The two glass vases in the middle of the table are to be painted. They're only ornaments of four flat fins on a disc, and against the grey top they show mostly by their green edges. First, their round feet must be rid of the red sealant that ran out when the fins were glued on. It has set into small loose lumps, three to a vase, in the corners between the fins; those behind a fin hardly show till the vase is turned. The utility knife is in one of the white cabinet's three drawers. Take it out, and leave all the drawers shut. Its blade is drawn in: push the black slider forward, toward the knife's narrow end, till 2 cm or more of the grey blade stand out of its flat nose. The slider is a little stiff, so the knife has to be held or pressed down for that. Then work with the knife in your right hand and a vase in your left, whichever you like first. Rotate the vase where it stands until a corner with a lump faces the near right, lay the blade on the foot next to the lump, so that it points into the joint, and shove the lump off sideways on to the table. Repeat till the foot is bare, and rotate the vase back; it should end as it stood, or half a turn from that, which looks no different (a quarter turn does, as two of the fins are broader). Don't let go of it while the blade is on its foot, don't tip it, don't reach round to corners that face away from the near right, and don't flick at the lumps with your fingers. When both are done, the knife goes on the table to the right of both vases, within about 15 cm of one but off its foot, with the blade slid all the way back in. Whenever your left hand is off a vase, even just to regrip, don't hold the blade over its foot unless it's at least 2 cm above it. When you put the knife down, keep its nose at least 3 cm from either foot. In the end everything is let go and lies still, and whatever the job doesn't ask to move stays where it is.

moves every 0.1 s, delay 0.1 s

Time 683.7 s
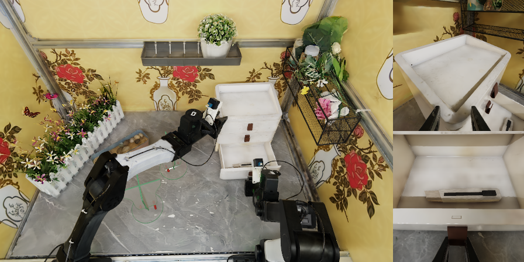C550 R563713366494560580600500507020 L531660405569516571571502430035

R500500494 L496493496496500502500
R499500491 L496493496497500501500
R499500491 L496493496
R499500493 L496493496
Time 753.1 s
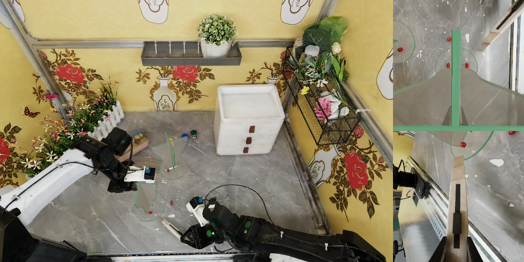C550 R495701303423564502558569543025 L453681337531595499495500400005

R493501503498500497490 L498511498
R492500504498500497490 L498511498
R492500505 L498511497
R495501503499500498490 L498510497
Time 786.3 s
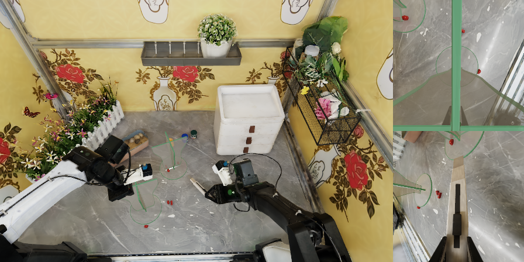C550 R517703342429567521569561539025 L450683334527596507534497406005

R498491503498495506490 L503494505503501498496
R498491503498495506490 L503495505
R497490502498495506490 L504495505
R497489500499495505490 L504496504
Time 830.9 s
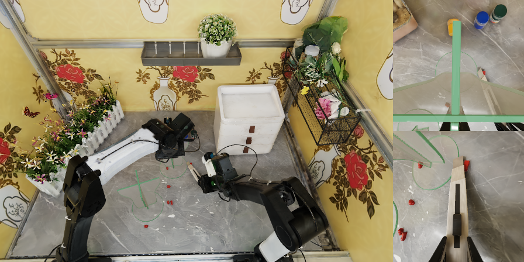C550 R511713360450576541585536538025 L480685377495591541599500512005

R511496483502501501490
R508490478504500502490
R503490476504498502490
R500494477503497502490
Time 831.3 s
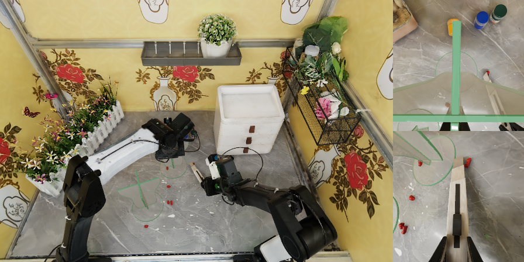C550 R514710357449574544585536537025 L480685377495591541599500512005

R499500480502497501490
R498504480500496500490
R497503482500496500490
R496501484501496501490
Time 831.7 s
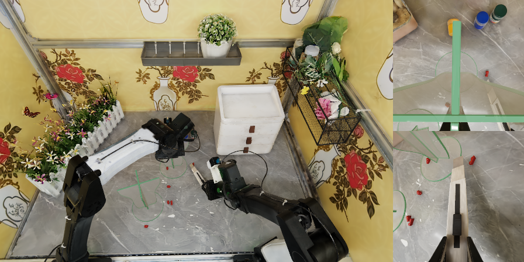C550 R514708353447572545584536540025 L480685377495591541599500512005

R496501483501496501490
R497503482501496501490
R497503485501497501490
R498503488
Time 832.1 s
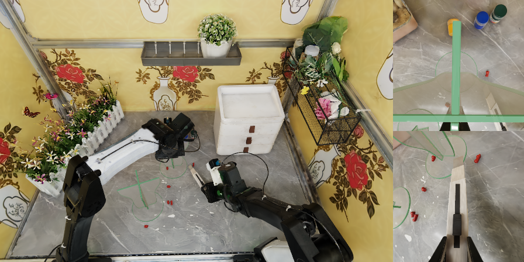C550 R514707351446571545583536542025 L480685377495591541599500512005

R498503492
R498503493
R498503493
R498503493
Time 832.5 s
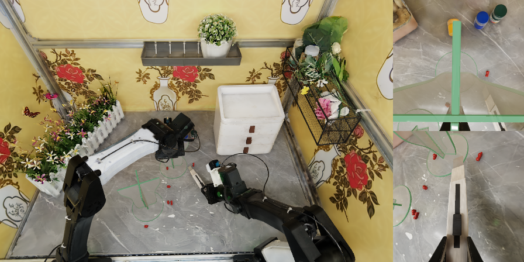C550 R514708350446571545583536543025 L480685377495591541599500512005

R498502495
R498499498
R498498500
R499498501
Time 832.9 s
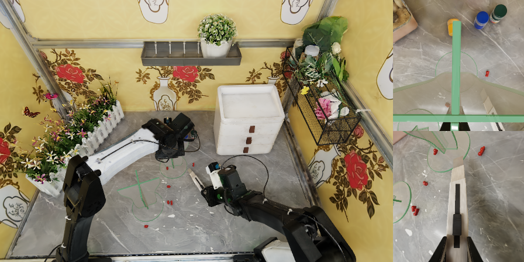C550 R514708348445571544582537544025 L480685377495591541599500512005

hold
hold
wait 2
L499501499499500501540
L499501499499500501540
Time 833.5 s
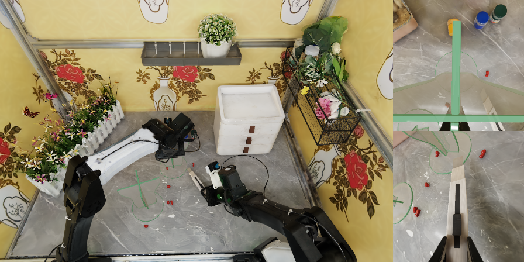C550 R513708348445570545582537544025 L480685377495592540599500512011

L500499501501499500527
L504491506504499498500
L505488508505499497500
L505489508505499497500
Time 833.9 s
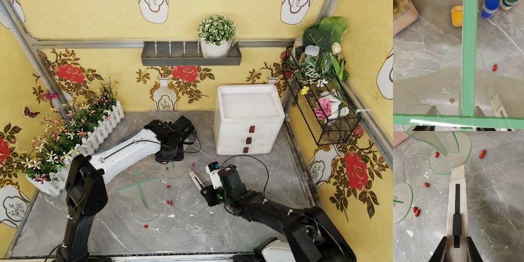C550 R513708348445570545582537544025 L479688375492593535599504511043

L504476505507500495500
L503465502509500493500
L502453499510500491500
L500443497512500490500
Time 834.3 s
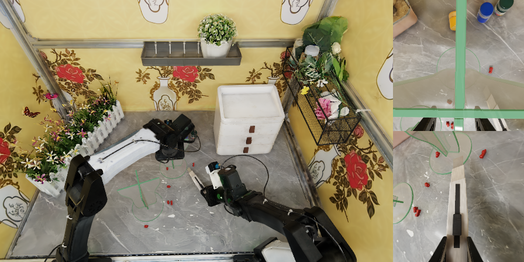C550 R513708348444570545582537544025 L480685376495592538599501511043

L498448497510507492500
L498457498508514495500
L497471502504526499500
L496483503501537503500
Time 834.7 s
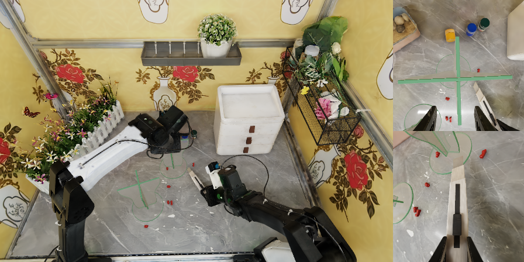C550 R513708348444570545582537544025 L480672375503589546600493507043

L493491505500543505500
L494493504500547506500
L498492502501550505500
L500491501502552505500
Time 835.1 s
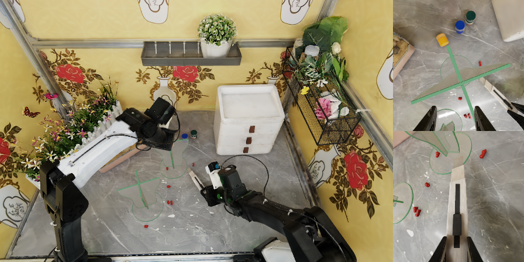C550 R513708348444570545582537544025 L476670378515590540595498469043

L500492501503553504500
L500494501503553504500
L500501501502553505500
L500508500502553506500
